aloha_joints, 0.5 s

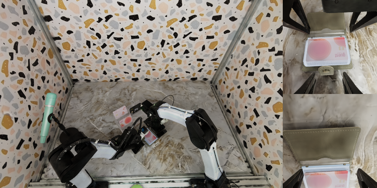R joints 41 124 91 -60 -1 94, 299 -47 34, -2 -2 -100, -80 -60 3, 91. L joints -46 92 28 20 5 4, 238 35 36, 43 -58 -69, -80 -60 0, 44. Camera -129 60 893, 65 -3 -76, -3 -100 2
[-0.798, 1.603, 0.484, 0.343, 0.085, 0.076, 0.48, 0.717, 2.161, 1.596, -1.046, -0.020, 1.633, 0.99]

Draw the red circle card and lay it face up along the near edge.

[-0.809, 1.630, 0.489, 0.366, 0.046, 0.038, 0.49, 0.741, 2.199, 1.606, -1.001, -0.014, 1.614, 1.00]
